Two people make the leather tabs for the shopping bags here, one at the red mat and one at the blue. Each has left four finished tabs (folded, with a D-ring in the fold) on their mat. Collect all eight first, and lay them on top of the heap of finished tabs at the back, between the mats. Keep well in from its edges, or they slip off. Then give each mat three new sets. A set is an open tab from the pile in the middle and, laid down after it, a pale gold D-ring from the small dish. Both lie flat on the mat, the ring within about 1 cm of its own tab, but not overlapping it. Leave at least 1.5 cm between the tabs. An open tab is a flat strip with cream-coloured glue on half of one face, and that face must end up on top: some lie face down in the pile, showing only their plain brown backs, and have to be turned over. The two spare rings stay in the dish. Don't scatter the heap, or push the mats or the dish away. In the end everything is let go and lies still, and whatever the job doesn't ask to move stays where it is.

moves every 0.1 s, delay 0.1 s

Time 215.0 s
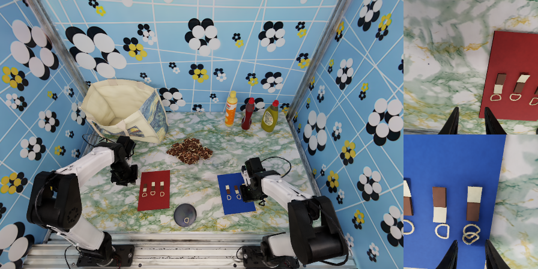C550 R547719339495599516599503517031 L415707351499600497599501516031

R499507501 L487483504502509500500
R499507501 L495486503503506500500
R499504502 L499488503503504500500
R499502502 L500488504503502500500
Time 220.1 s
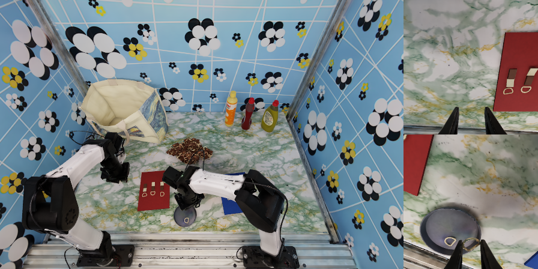C550 R481712328495600503586502551020 L410702352499600498600501508031

R496524491495499495490
R502523493496500496490
R503519494497500497490
R502518495498500497490
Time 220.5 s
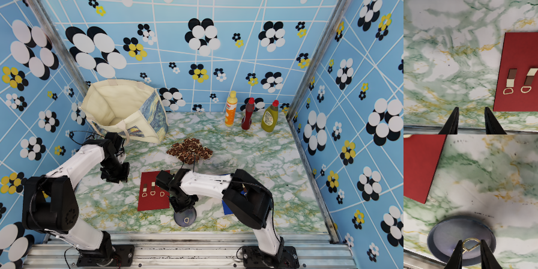C550 R478716327498600501586501551020 L410702352499600498600501508031

R504518494498500497490
R505519494497499496490
R506517494497499496490
R506516493497499496490
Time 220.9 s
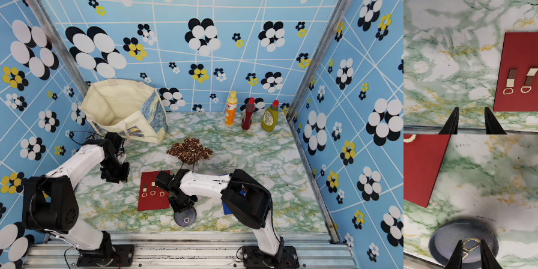C550 R477717327497600502586501551020 L410702352499600498600501508031

R506515494497499497490
R506514494497499497490
R506514494497499497490
R507513494498499496490
